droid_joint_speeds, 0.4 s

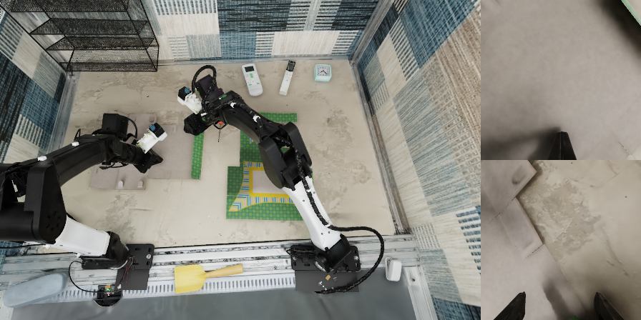R joints 38 146 123 -36 -24 -5, 436 118 24, 11 61 -78, 77 -55 -32, 59. L joints -1 95 47 -28 27 36, 304 224 17, 19 -46 -87, -66 -71 23, 0. Camera -11 -49 807, 37 0 -93, 1 -100 1

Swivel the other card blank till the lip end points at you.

[0.06, -0.26, -0.43, 0.20, 0.25, 0.34, 0.35, 0.01, -0.02, 0.03, -0.12, -0.06, -0.01, 1.00]
